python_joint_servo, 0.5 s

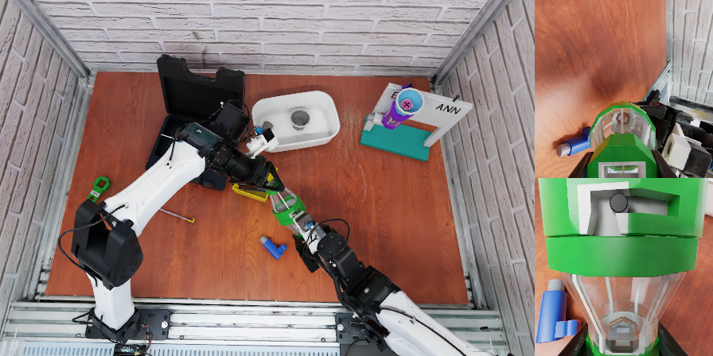R joints 43 55 16 -1 6 0, 223 -126 82, 62 44 -65, 62 -78 7, 44. L joints -31 119 101 -56 50 -19, 315 -44 165, -27 -75 -61, -22 -57 79, 44. Camera 67 -30 911, 34 0 -94, 2 -100 1
right.servo_j([0.754, 0.967, 0.287, -0.019, 0.111, -0.004])
right.gripper.move(0.044)
left.servo_j([-0.545, 2.077, 1.769, -0.984, 0.880, -0.331])
left.gripper.move(0.044)

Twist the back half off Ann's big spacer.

right.servo_j([0.754, 0.967, 0.287, -0.018, 0.113, -0.009])
right.gripper.move(0.000)
left.servo_j([-0.558, 2.098, 1.831, -1.041, 0.817, -0.473])
left.gripper.move(0.000)
